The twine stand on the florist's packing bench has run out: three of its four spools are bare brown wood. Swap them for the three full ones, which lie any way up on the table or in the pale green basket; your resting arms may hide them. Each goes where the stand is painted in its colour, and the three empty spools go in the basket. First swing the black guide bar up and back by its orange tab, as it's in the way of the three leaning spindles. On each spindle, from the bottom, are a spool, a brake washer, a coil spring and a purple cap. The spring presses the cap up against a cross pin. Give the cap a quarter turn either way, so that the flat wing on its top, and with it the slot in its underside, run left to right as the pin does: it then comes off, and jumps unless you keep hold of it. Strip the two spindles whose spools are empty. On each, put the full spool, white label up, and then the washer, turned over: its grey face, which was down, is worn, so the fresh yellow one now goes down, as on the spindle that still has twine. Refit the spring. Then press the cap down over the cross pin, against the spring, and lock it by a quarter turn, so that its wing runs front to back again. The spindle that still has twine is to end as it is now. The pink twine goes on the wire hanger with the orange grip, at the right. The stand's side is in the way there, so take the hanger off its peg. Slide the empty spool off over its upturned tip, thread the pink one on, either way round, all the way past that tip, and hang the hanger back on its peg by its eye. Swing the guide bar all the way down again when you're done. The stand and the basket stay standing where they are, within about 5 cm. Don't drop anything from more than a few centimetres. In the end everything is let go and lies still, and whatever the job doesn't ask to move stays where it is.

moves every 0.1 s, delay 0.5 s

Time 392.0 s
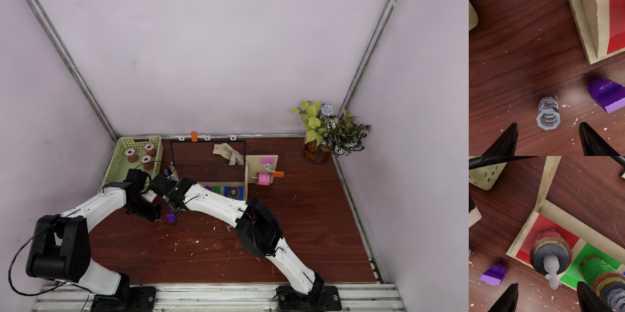C551 R448698358488583554585481549059 L415715348505598517592502461062

R542482476495503503500
R540486478495503504500
R539489481495503503500
R537492482494503504500
R538495482494503504500
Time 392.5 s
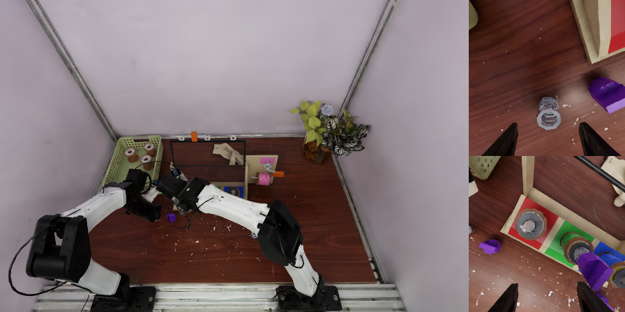C551 R460689350489584552586482548059 L415715348505599516592502461062

R540497481493503504500
R535496482494503504500
R534499483494503504500
R535502483493502503500
R538506483492502503500
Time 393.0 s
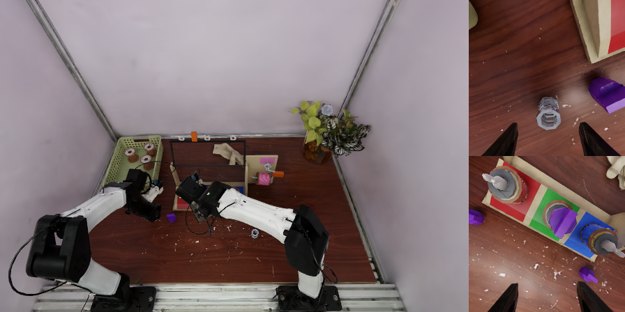C551 R477689342491589545587484547059 L415715348505599516592502461062

R537507484492502503500
R535509484492501503500
R534511484492500503500
R533514485492500503500
R533515486492500503500
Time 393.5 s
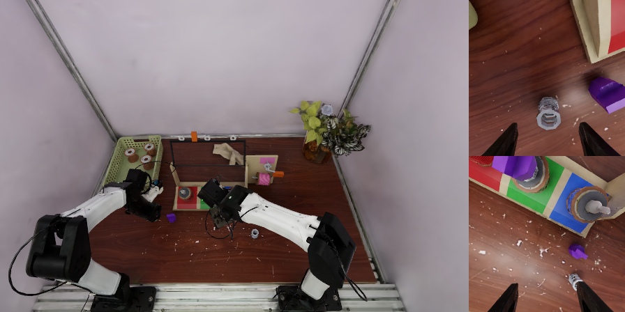C551 R492694336493593536589489544059 L415715348505599516592502461062

R530515488492500503500
R518507491495499503500
R510508494497498503500
R505510496499497503500
R506513496499498503500
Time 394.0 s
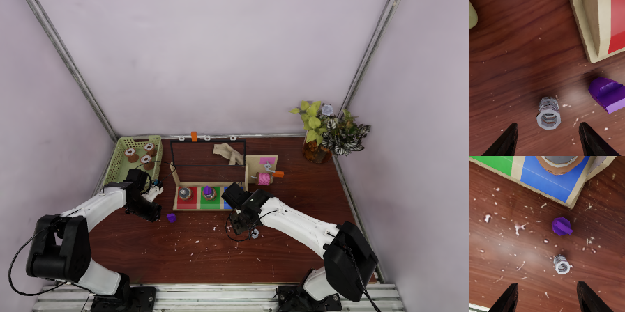C551 R509702331495597524591494541059 L415715348505599516592502461062

R506511498
R503505500
R500503501501499503500
R498502501
R498504501
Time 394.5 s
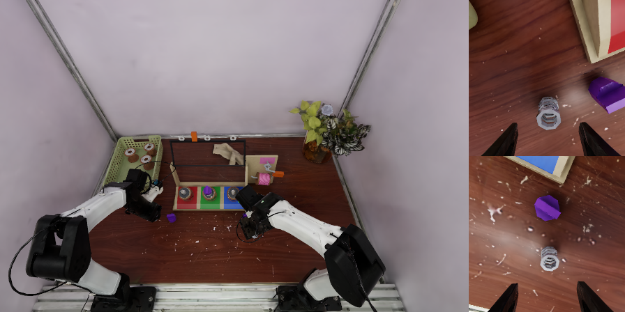C551 R517710329496599516592498540059 L415715348505599516592502461062

R498506500
R499508499
R500507499
R500504499
hold
